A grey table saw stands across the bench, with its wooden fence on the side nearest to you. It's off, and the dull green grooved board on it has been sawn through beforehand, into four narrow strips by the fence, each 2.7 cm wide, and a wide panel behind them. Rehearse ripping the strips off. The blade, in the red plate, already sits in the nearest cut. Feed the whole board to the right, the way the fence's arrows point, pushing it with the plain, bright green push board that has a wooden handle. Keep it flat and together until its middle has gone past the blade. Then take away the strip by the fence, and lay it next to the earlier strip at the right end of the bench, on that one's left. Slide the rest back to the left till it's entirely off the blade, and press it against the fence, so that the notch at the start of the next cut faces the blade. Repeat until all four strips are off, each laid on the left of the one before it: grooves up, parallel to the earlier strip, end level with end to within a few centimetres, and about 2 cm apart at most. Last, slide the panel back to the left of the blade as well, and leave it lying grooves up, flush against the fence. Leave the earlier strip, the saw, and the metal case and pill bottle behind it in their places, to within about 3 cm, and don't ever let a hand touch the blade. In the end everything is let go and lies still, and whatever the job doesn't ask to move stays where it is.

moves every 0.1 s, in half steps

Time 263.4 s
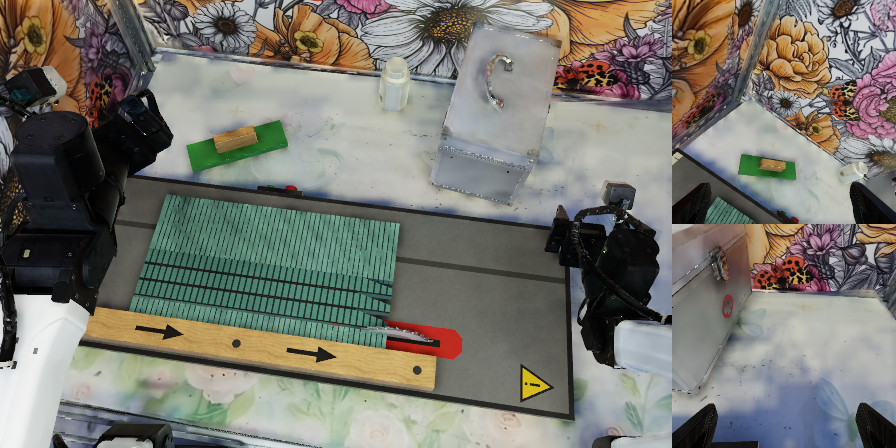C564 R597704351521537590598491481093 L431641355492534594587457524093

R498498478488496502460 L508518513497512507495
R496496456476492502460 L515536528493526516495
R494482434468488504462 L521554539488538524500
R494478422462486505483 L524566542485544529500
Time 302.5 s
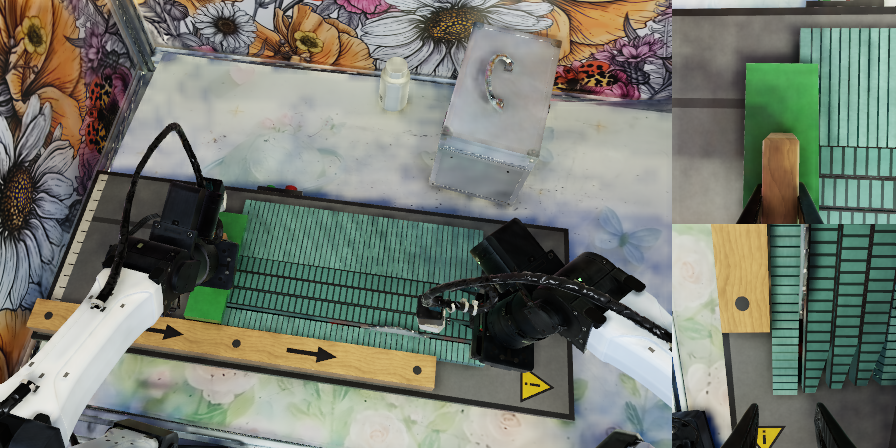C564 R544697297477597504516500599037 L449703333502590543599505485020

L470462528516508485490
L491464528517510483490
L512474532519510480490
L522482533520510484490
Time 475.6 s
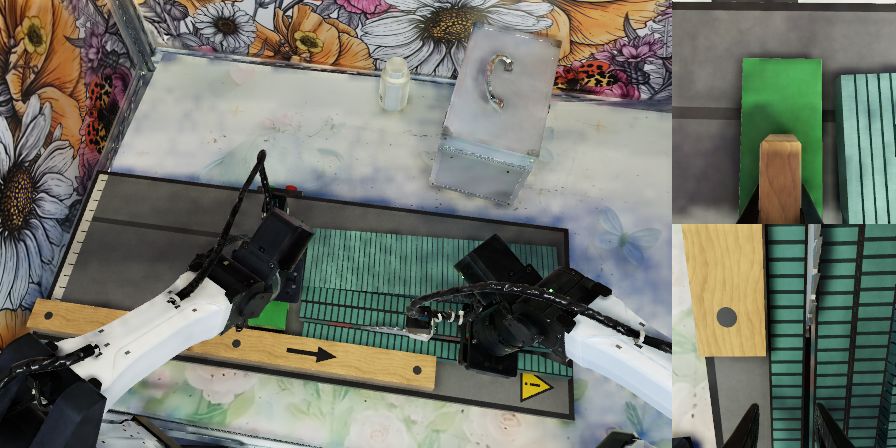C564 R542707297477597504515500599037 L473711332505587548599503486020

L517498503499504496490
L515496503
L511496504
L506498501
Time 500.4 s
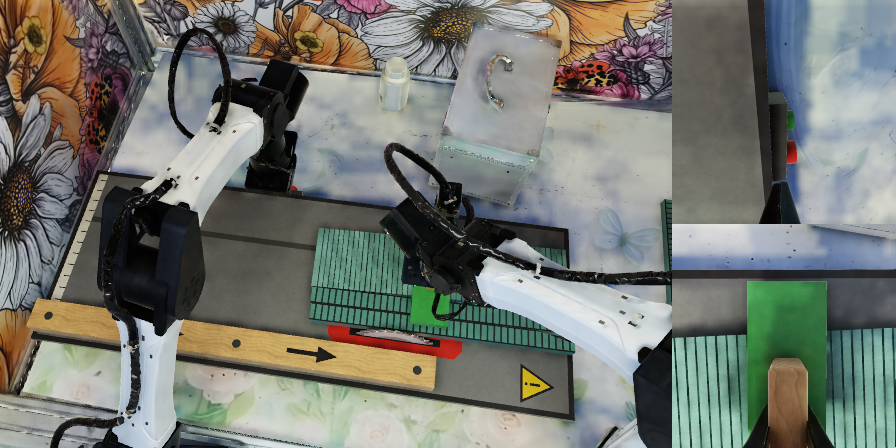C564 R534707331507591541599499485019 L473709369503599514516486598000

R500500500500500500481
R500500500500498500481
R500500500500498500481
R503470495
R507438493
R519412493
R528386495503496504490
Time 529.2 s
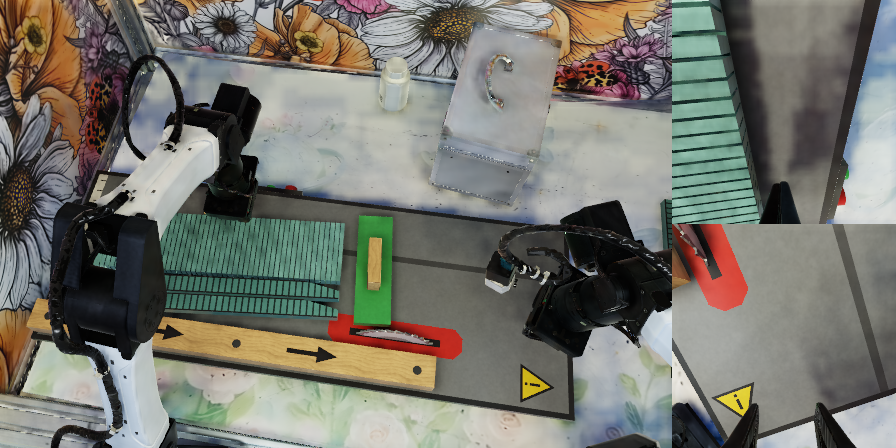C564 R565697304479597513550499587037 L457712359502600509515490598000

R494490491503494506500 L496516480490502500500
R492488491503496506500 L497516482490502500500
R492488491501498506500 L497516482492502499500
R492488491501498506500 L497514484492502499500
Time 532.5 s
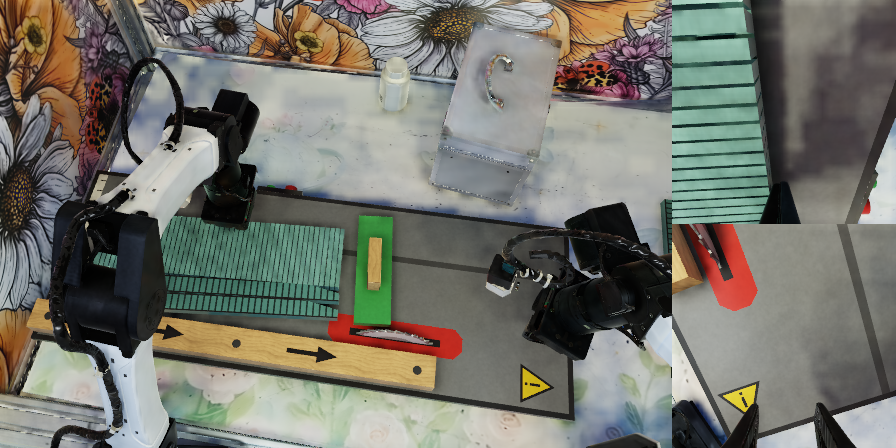C564 R564696303476596513548500588037 L457713354502600502516498599000

L475484362441502513500
L474482356439502511500
L474482358439502511500
L474482356439502513500
L472482357439502513500
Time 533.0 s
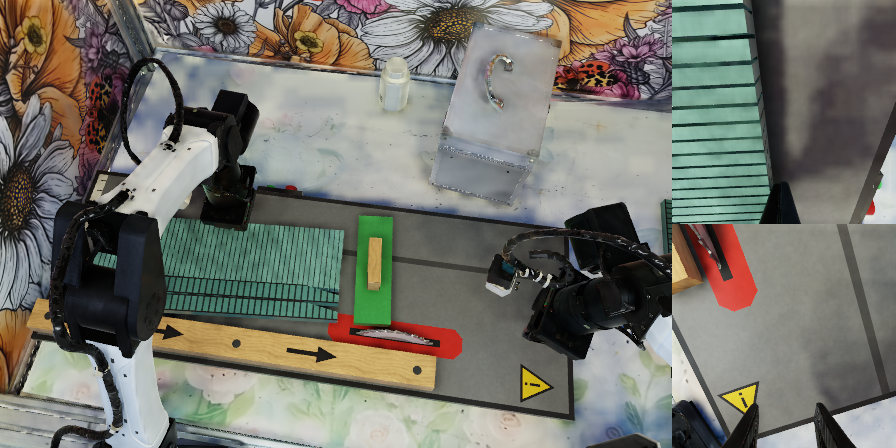C564 R564696303476596513548500588037 L456713353502600500516500599000

L472482357439502513500
L474482356439502513500
L474482356439502513500
L474482356439502513500
L474482356439502513500
L474480356439502513500
L472482357439502513500
L472482357439502511500
L474482356439502511500
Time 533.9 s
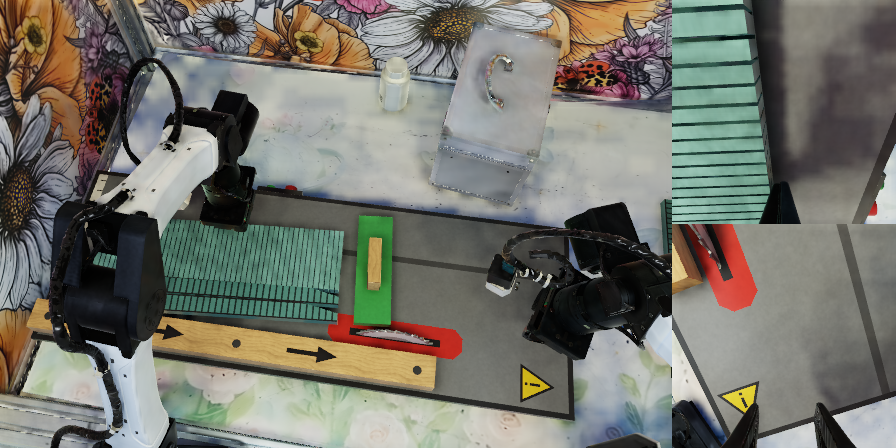C564 R564696303476596513548500588037 L456713353502600499516500599000

L474482358439502513500
L474482356437502513500
L474480356437502513500
L474482356439502513500
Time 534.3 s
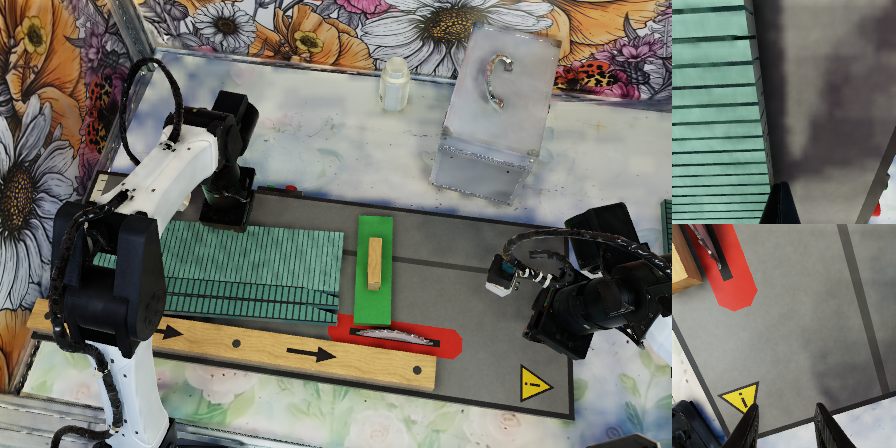C564 R564696303476596513548500588037 L456713352502600498515502599000

L473482359439502513500
L474482356439502513500
L474480356439502513500
L474480356439502511500
L472480357439502513500
L474482356439502513500
L474480356439502513500
L474482356439502513500
L472480357439502513500
L474482356439502513500
L474482356439502513500
L474482356439502511500
L473482359439502513500
L474480356439502513500
L474482356439502513500
L500500500500500500500
hold
L501500496
L501500494
L513492502496500501500
L522486508494498501500
L547482514500498500500
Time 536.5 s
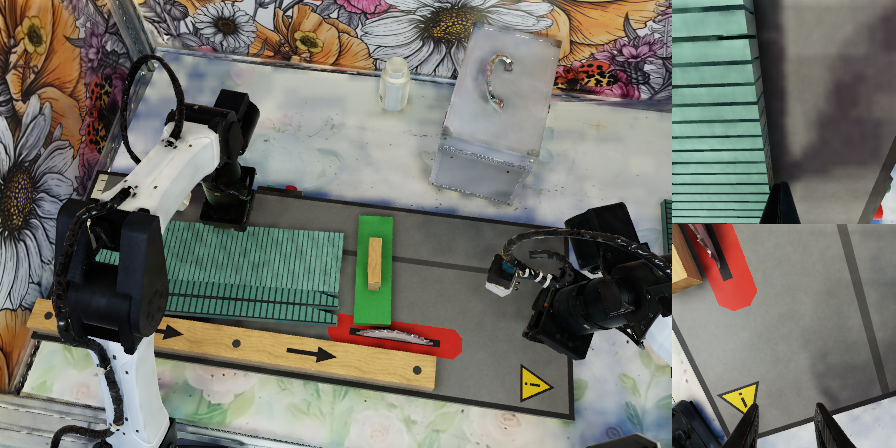C564 R564696303477596513548500588037 L457713353501600496515504599000

L566478519508496501500
L588474513516498499500
L594472514520498498500
L592478512520496498500
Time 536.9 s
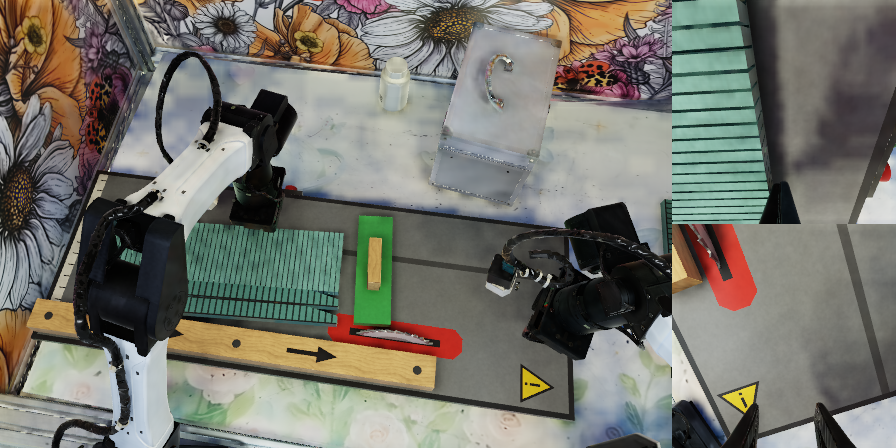C564 R564696303477596513548500588037 L469712351501600498517502598000

L591478518522494498500
L589476521524492498500
L591476522524494498500
L589480521524494498500
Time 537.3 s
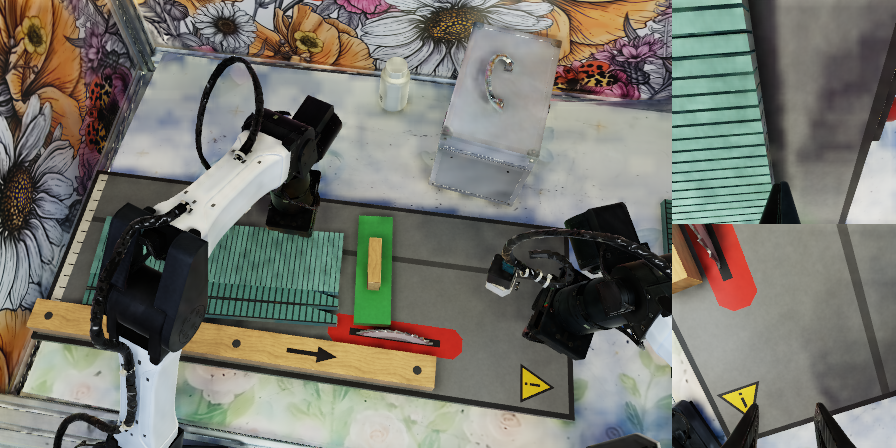C564 R564696303477596513548500588037 L483710350503600503518496598000

L583482522522496496500
L559484522520496496500
L535498524516494497500
L518512523514494498500
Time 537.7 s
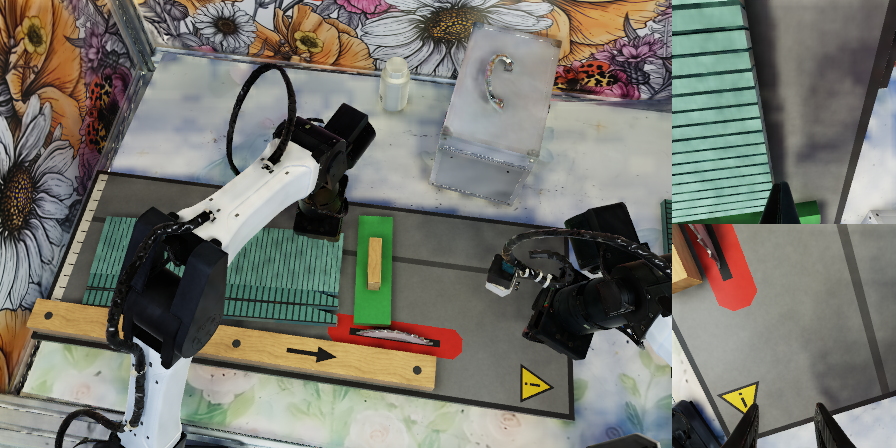C564 R564696303477596513548500588037 L492710349504600507518492598000

L509512525512496500500
L506518519510496500500
L503520518508498501500
L501516508504498501500
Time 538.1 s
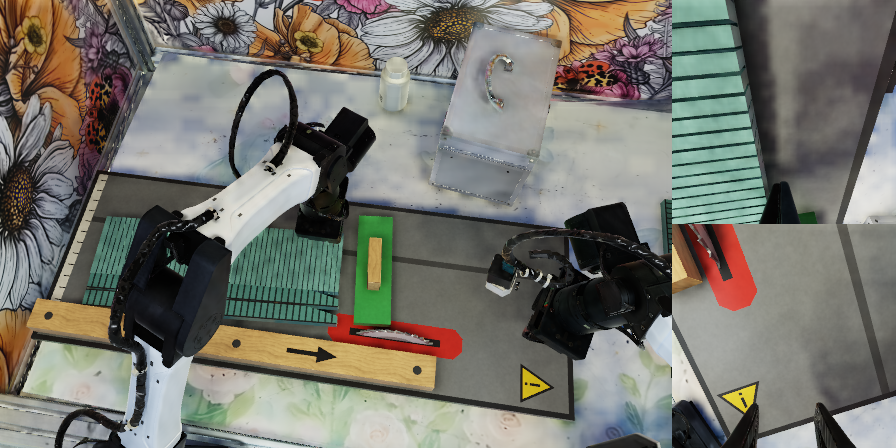C564 R564696303477596513548500588037 L492713349504600508517491598000

L500508502502498502500
L502502500500498500500
L501500494498498500500
L500500488494498501500
L499500484492498501500
L499500484492500501500
L499500484492500501500
L499500484492500501500
L499500486494500501500
L499500486494500501500
L499500484492500501500
L499500486494500501500
L498500486494500501500
L498500486494500501500
L498500486494500501500
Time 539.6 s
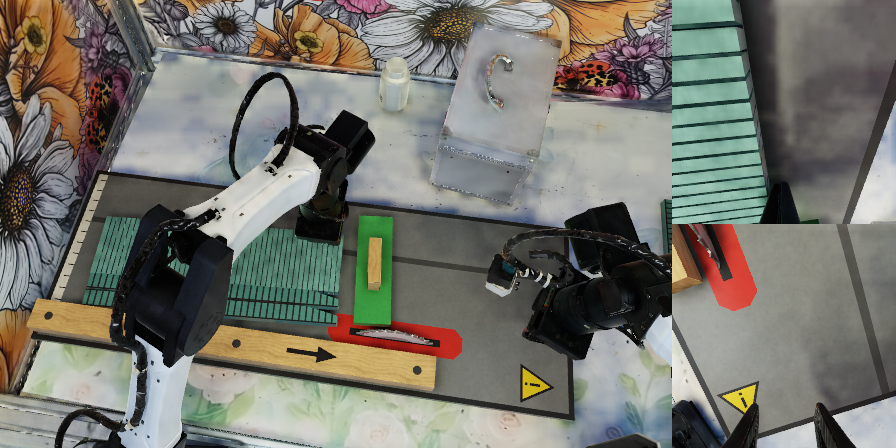C564 R564696303477596513548500588037 L492714349504600507517492598000

L498500488494500501500
L496500489494500501500
L494500489
L494502491
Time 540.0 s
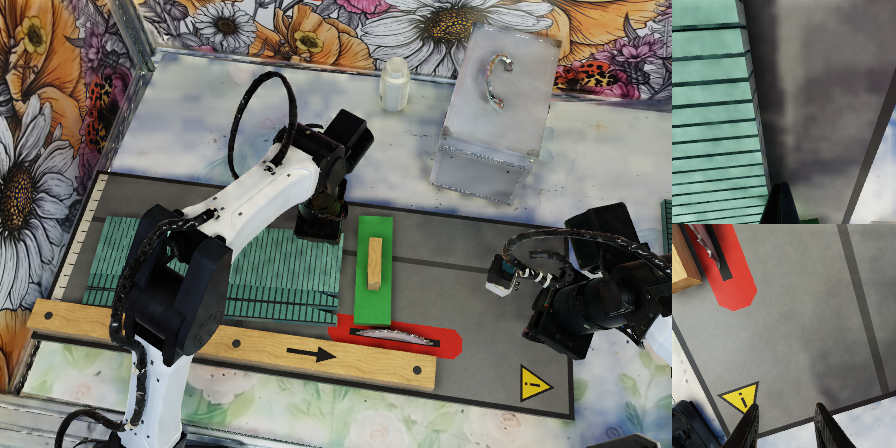C564 R564696303477596513548500588037 L492714349504600507516493598000

L496502491
L496502491
L494502491
L496502491
L496502491
L494502491
L496502491
L496502491
L491502475489500506500
L487502460483502507500
L482502444475502511500
L479502431472502511500
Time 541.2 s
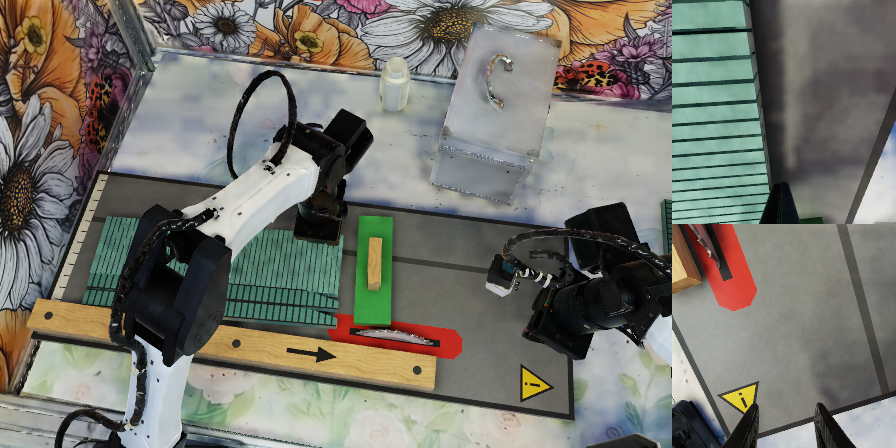C564 R564696303477596513548500588037 L491713348504600504516495599000

L476502421468504514500
L475502417466504514500
L472500414464504515500
L472498414464504515500
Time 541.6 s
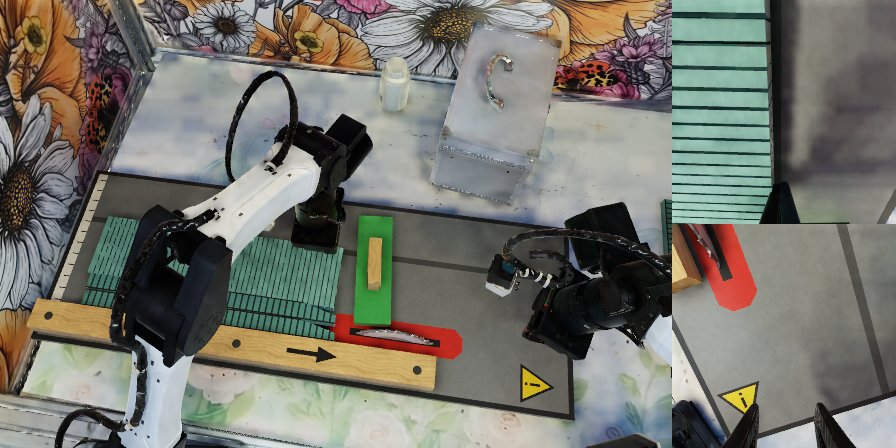C564 R564696303477596513548500588037 L490713342502600496516504599000

L476498423468504512500
L476498423470504512500
L473496419468502512500
L473496416464502513500
L472494412462502513500
L471494406460502513500
L470492404460502513500
L470492400458502514500
L469490398456502514500
L469490394454500514500
L468490392452500515500
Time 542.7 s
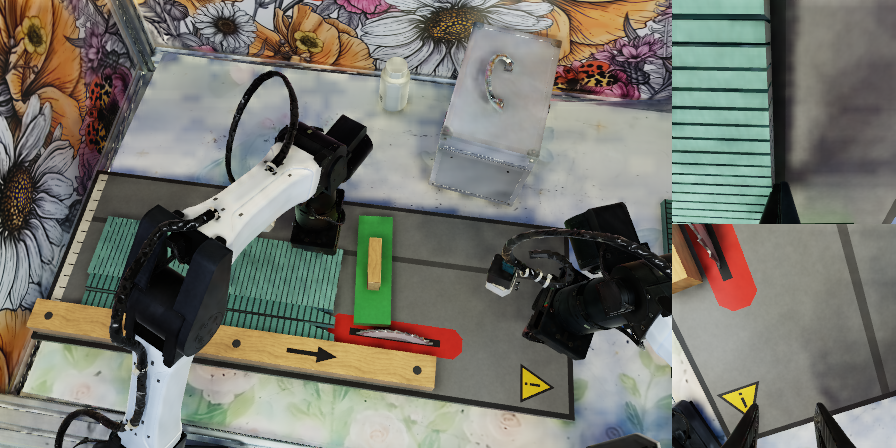C564 R564696303477596513548500588037 L490713342502600495517504598000

L468488388451500513500
L467488386450500513500
L467486382448500514500
L467486382448500514500
L467486382448500514500
L475492409459500511500
L482498432471500507500
L482498434471500507500
L487500451478500504500
L492502465484498503500
L496504476490498502500
L496504478490498502500
L498506486494498501500
L499506494498498500500
L500506500500498500500
L501506506502498500500
L504506511506498499500
L505506517508498499500
L506506521510498498500
L506506521510498498500
L506506521510498498500
L506506521510498498500
L506506521510498498500
L506506521510498498500
L506506521510498498500
L506504519509498496500
L506502519508498497500
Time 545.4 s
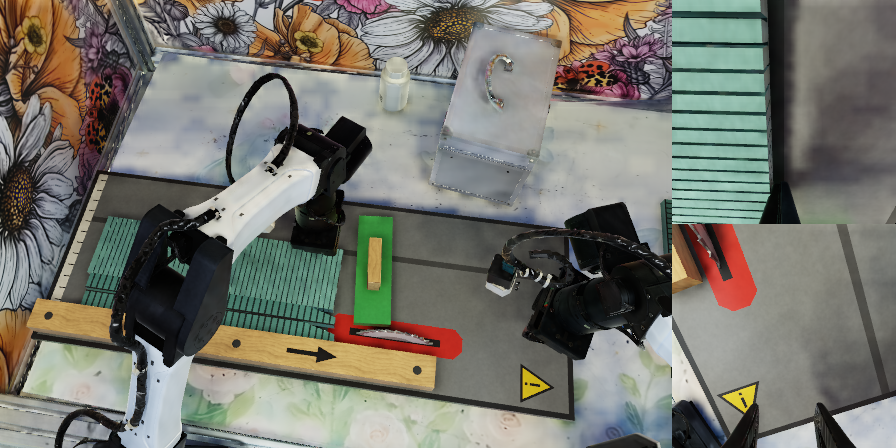C564 R564696303477596513548500588037 L490714342502600496517504599000

L507498519508500497500
L507496517508500497500
L507494515508500497500
L507492515508500497500
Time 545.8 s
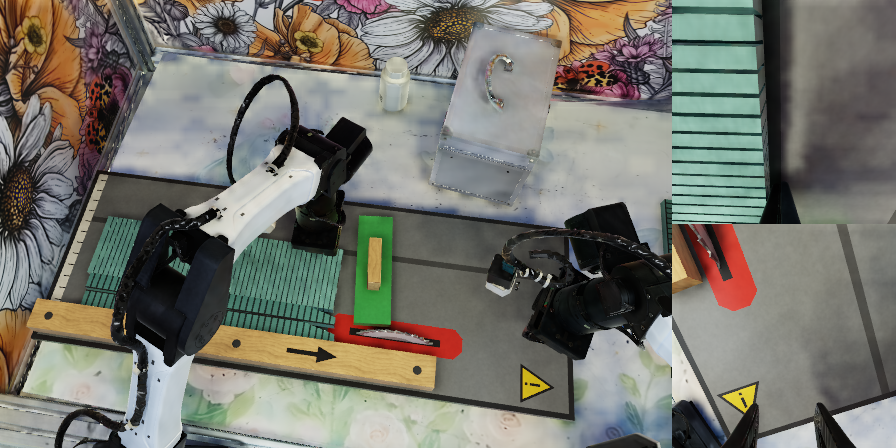C564 R564696303477596513548500588037 L490715343503600496517503599000

L504492513506500499500
L504494511
L502494510
L502494510
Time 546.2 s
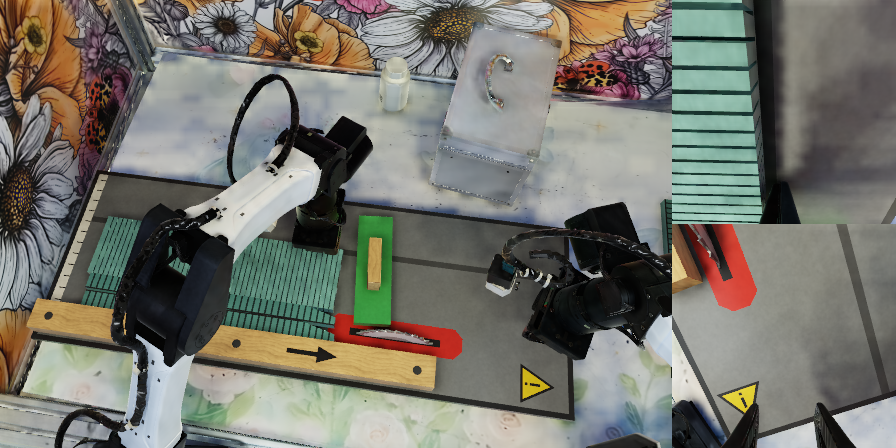C564 R564696303477596513548500588037 L491715343503600497517502599000

L501494508
L501496504
hold
hold
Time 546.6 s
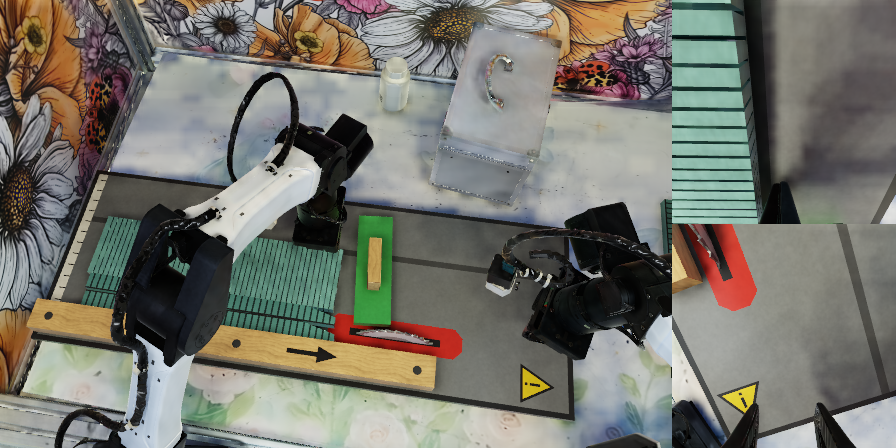C564 R564696303477596513548500588037 L491714344503600499517501599000

hold
L497472496500500502500
L492444491501500506500
L496418491503510508500
L499404486506520511500
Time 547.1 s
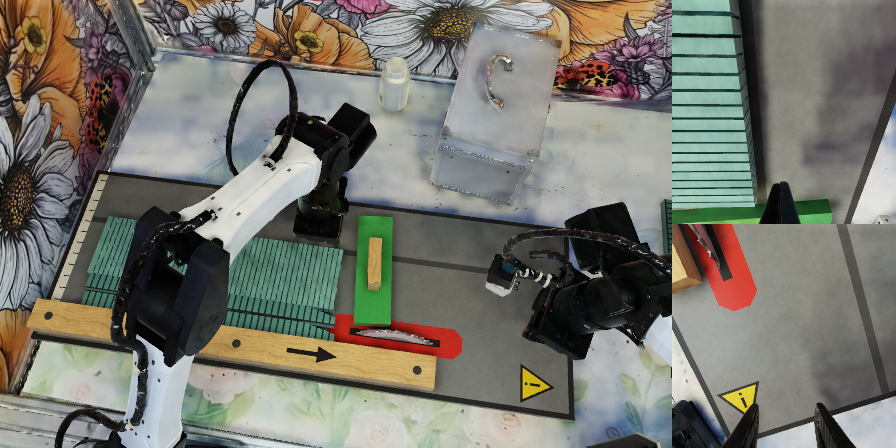C564 R564696303477596513548500588037 L492707346502600502517498598000

L506420479510536512540
L510438474511546514540
L507462472511552514534
L511468480514556512509
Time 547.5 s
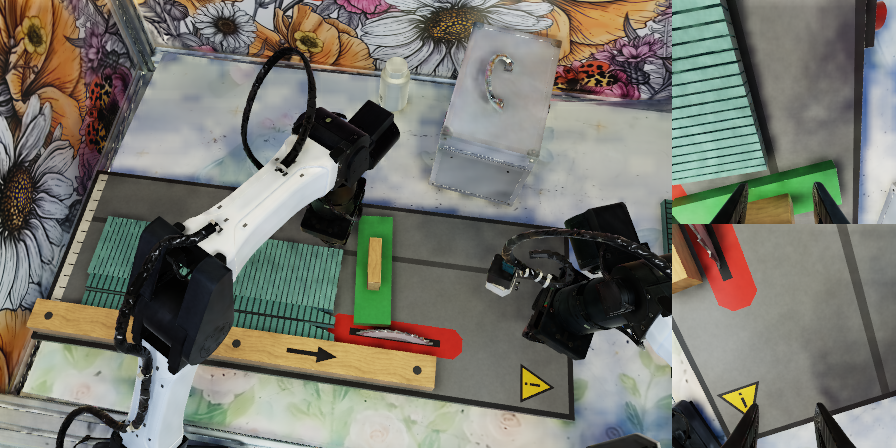C564 R564696303477596513548500588037 L496701344497600506537495593045

L512468486516556511505
L512470486518558511500
L514474485518558511500
L512478486516558511500
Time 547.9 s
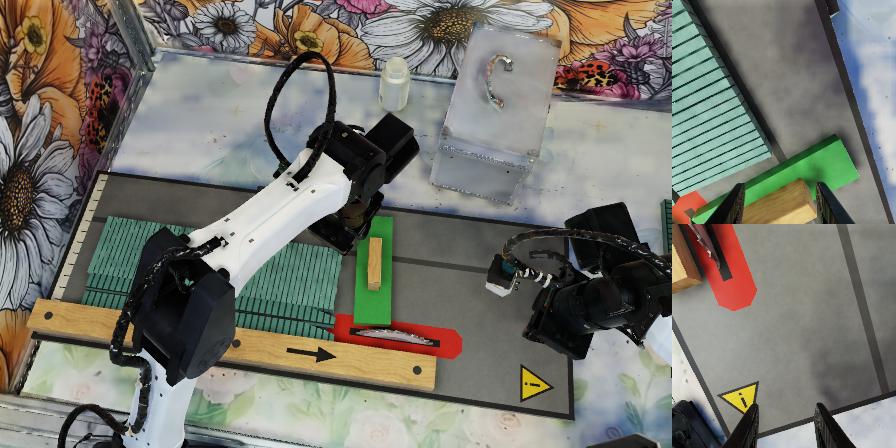C564 R564696303477596513548500588037 L499700341494599514560493580047

L514478487518558511500
L514476489518558509500
L514474487518558509500
L516472489518558509500
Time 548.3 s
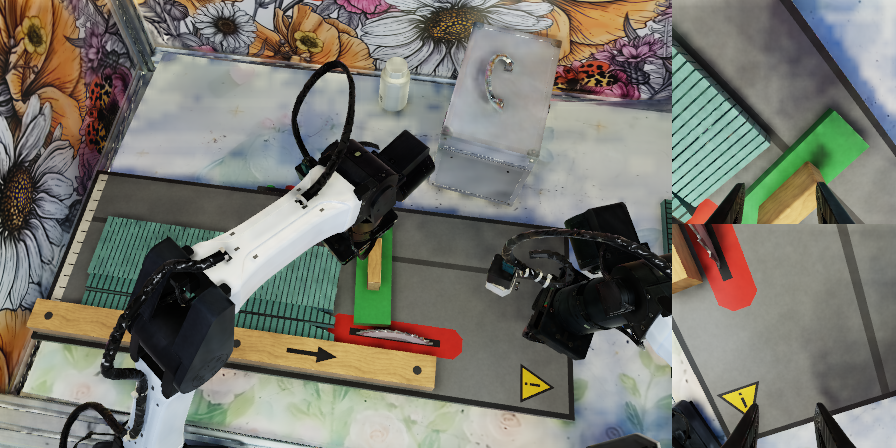C564 R564696303477596513548500588037 L502699339493598521579493560047

L517474491520558509500
L519476491520558511500
L519476491520558511500
L519474493520558509500
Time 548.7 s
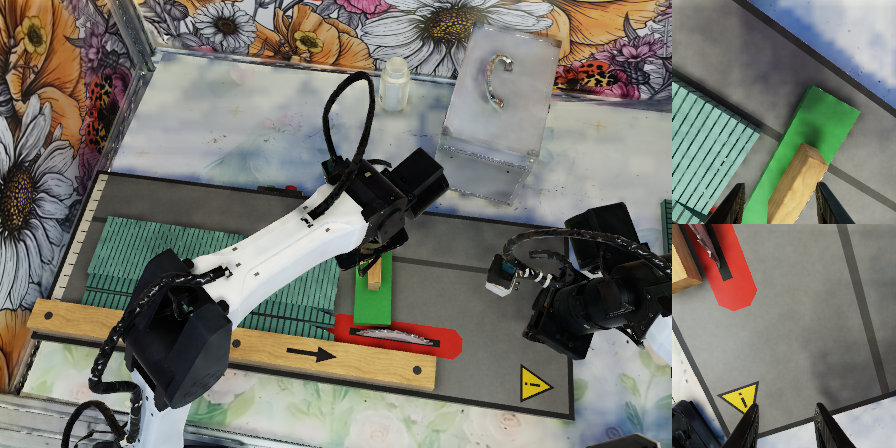C564 R564696303477596513548500588037 L506699336494596528593495537047

L519474493520558509500
L519474493520558509500
L521484494520554509500
L521492494518548507500
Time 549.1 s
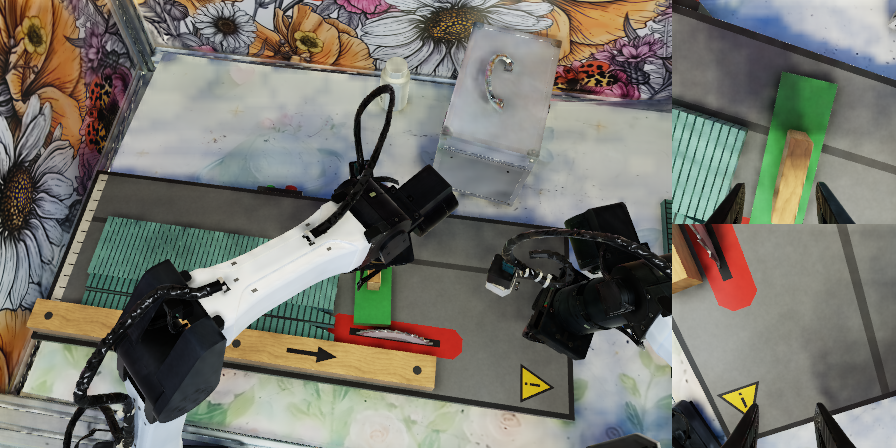C564 R564696303477596513548500588037 L509699334497594535599499511047

L518496497515542505500
L512490500513530502500
L507488503510520498500
L503488504509514496500
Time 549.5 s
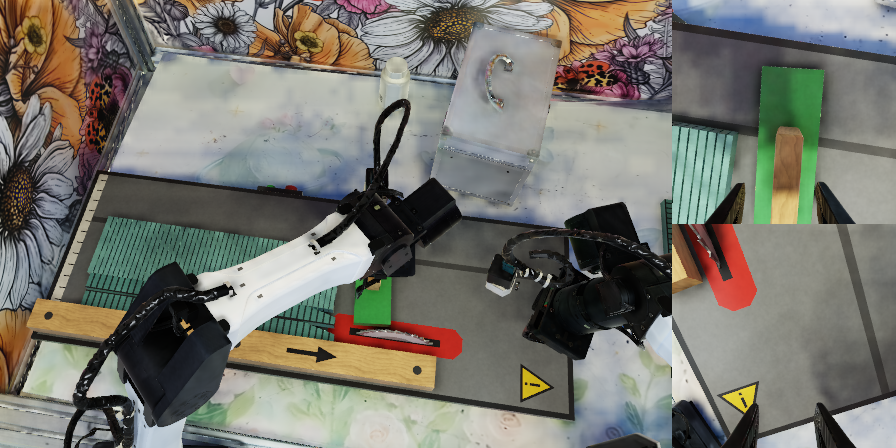C564 R564696303477596513548500588037 L511701333499593536600502498047

L500492502509510496500
L500496500509508496500
L500494502509508496500
L502488502509506494500
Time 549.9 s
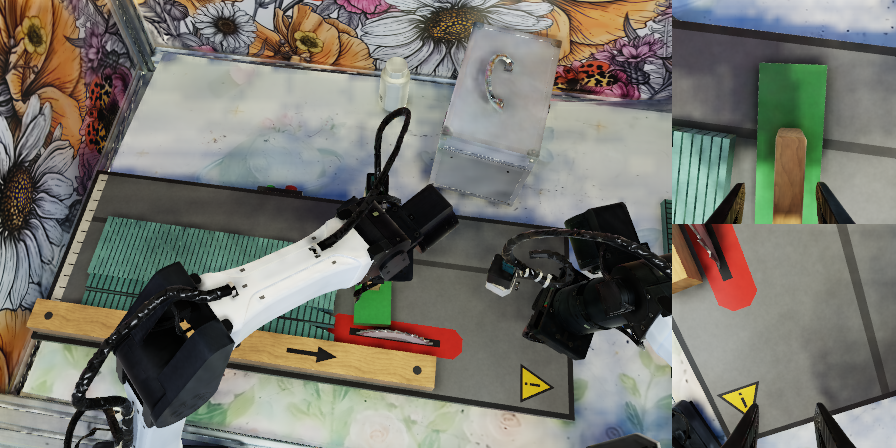C564 R564696303477596513548500588037 L510704333499593537600503496047

L502480502507506495500
L502478502507506495500
L502476502507506495500
L502476502507504495500
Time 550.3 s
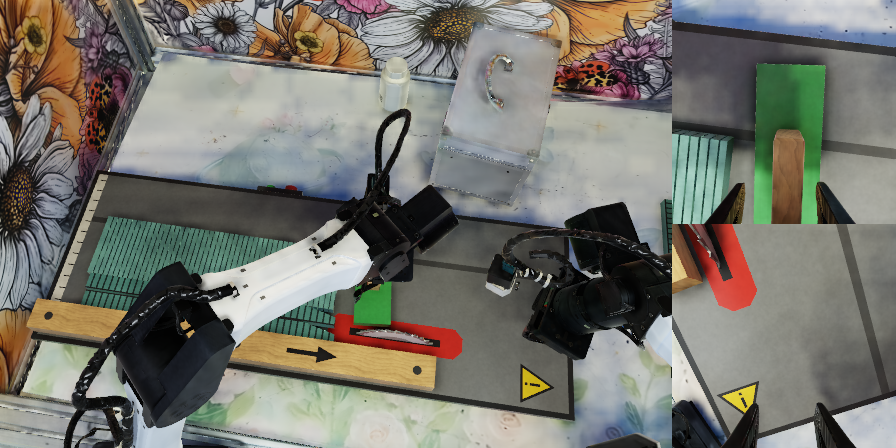C564 R564696303477596513548500588037 L511704333499593537600502495047

L500478500507504495500
L500480500506504497500
L500488500
hold
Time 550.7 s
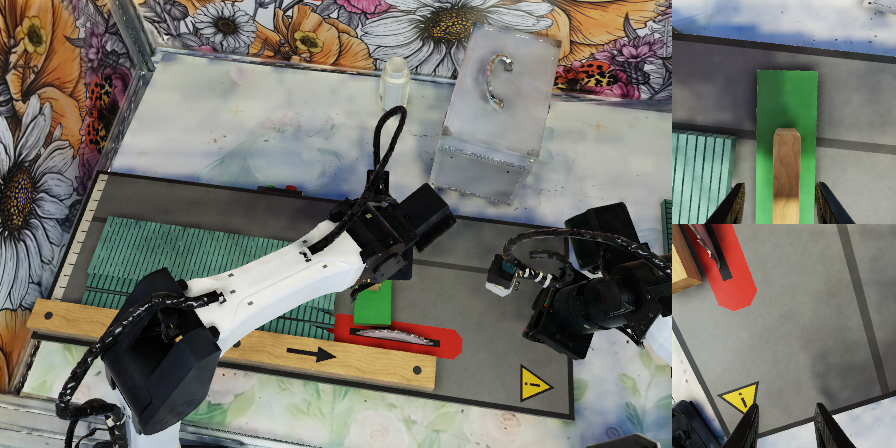C564 R564696303477596513548500588037 L511701333502592540600500494047

hold
hold
hold
hold
L500504500
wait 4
L504522499
L506542499
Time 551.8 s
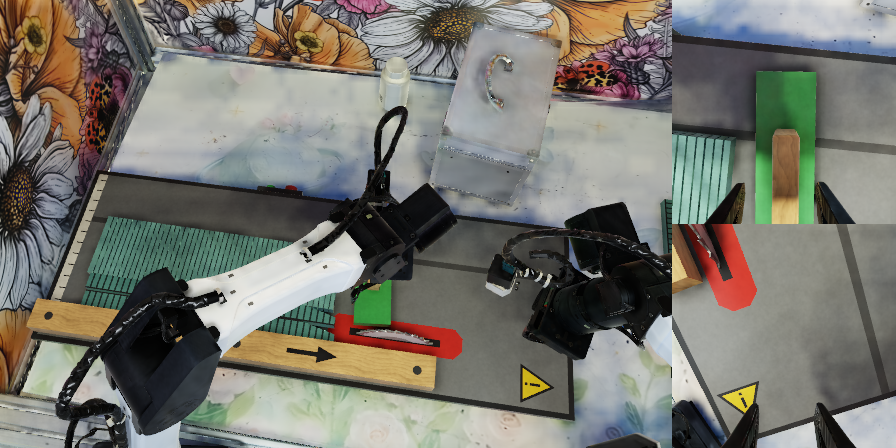C564 R564696303477596513548500588037 L511701333502591540600500493047

L508554497
L506558497500500500500
L504550499
L502542500
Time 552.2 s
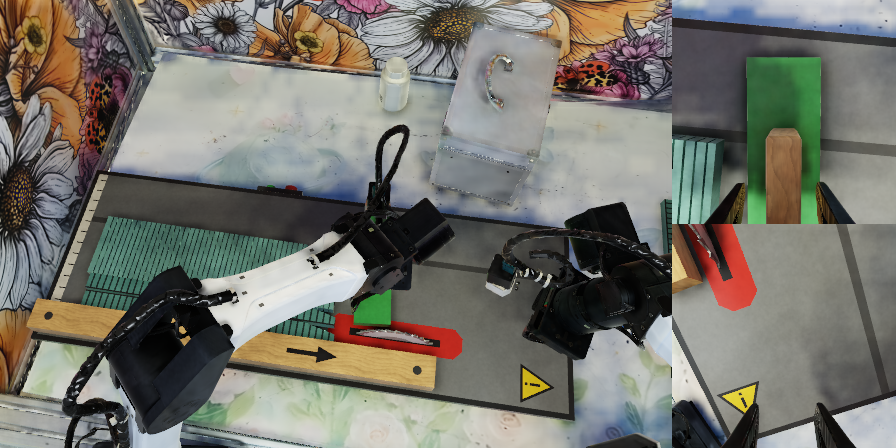C564 R564696303477596513548500588037 L511708332503591540600501492047

L502528502
L502522502
L502516502498498502493
L500516500498498502493
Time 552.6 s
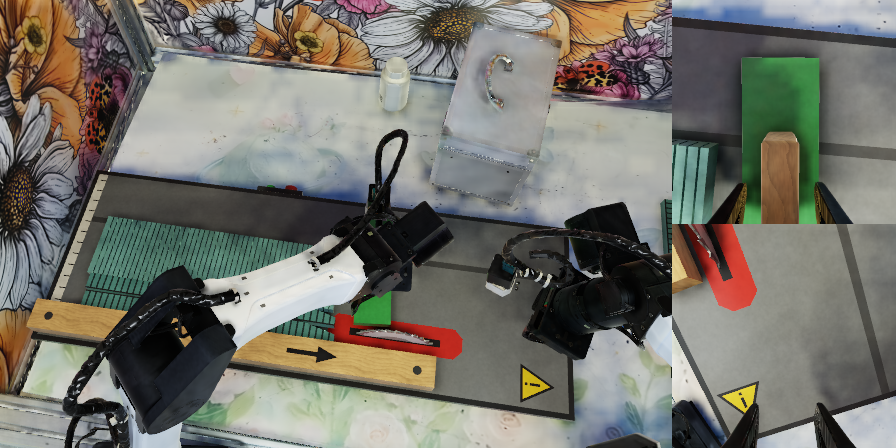C564 R564696303477596513548500588037 L512709332504591541600500492043

L498516500498498502495
L498514500
L498512500
L498510498
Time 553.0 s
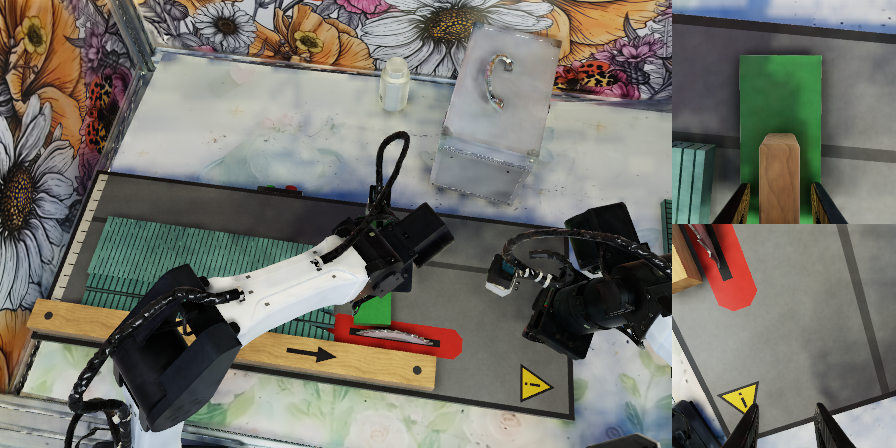C564 R564696303477596513548500588037 L512710332503591541600500492041

L498506498498498500460
L498502498498498500460
L500502498498498500481
L500502500498500500481
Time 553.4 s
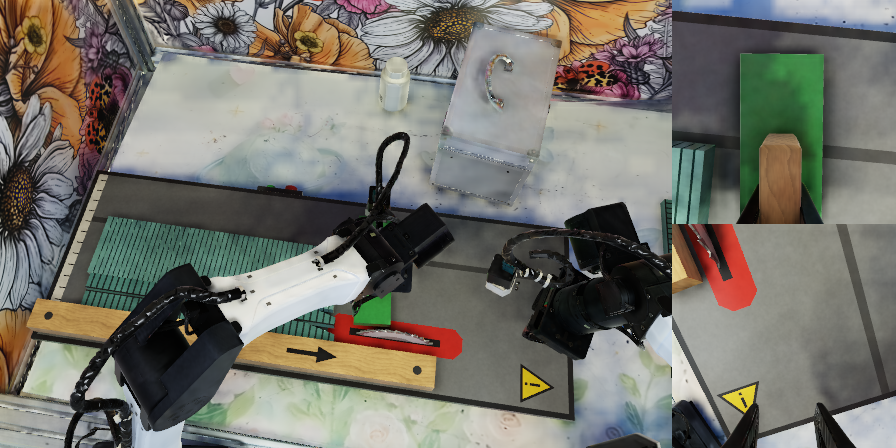C564 R564696303477596513548500588037 L512711332502591541600500493020

L500502500500500500481
L495480497496500503490
L490458492495498505490
L487422496
L484390501498500500490
L469392510501504496490
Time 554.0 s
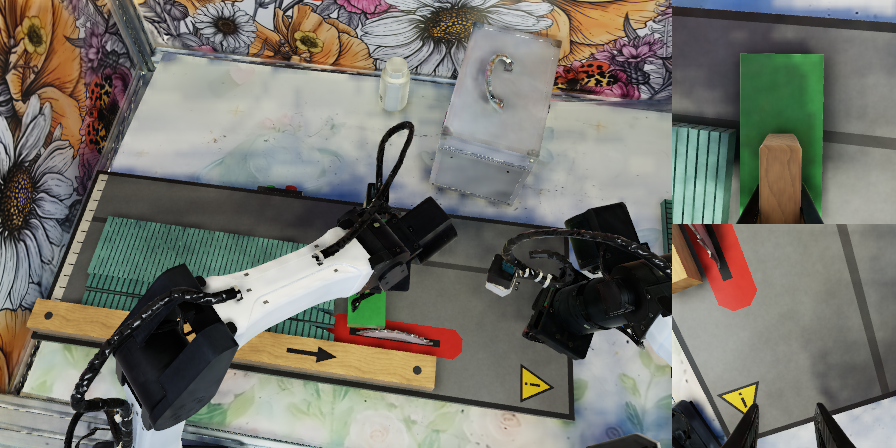C564 R564696303477596513548500588037 L509706331497593537600506493020

L454402514502506489490
L434420520506506487490
L427434523510506486490
L426448519510510488490
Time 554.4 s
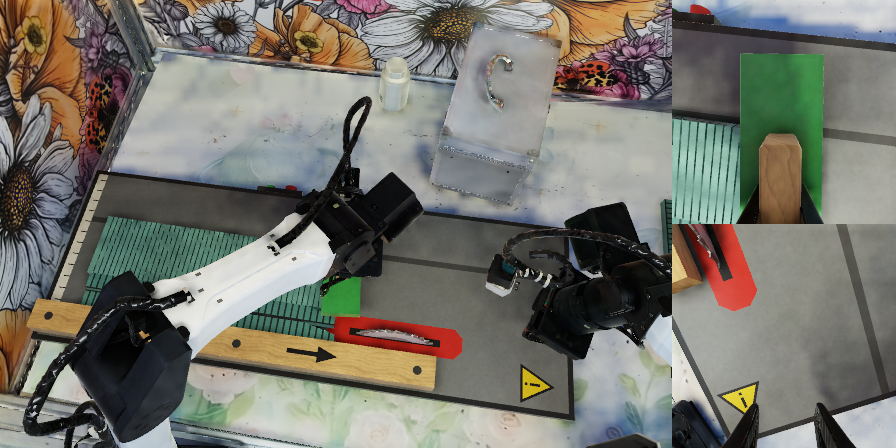C564 R564696303477596513548500588037 L497700333497594535600505495020

L433456520510512488490
L437454524512512486490
L438452525514512485490
L438452527516512485490
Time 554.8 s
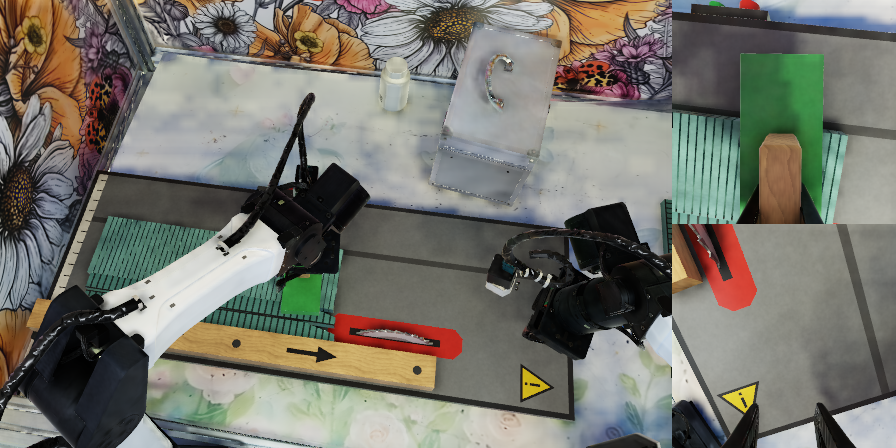C564 R564696303477596513548500588037 L483701334497594533600505495020

L440454527516514485490
L440454527516514485490
L440456527516516487490
L440456529516516487490
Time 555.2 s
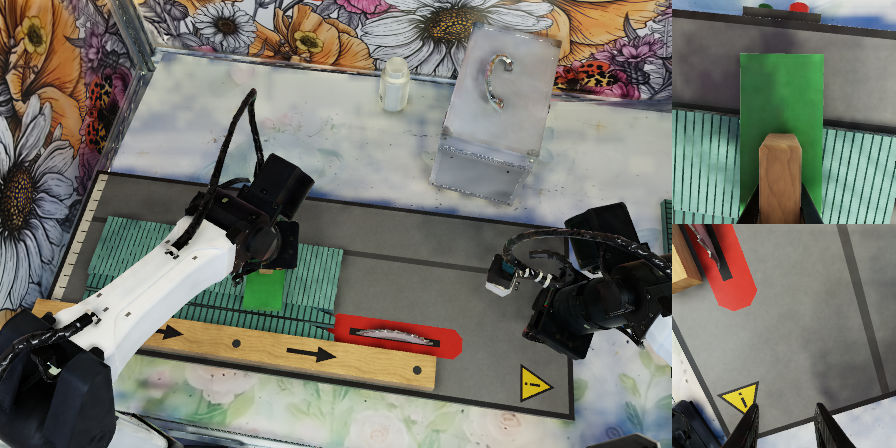C564 R564696303477596513548500588037 L469700336498594533600504494020

L440456529518516489490
L439456531518516489490
L439456531518516489490
L439456531518516489490
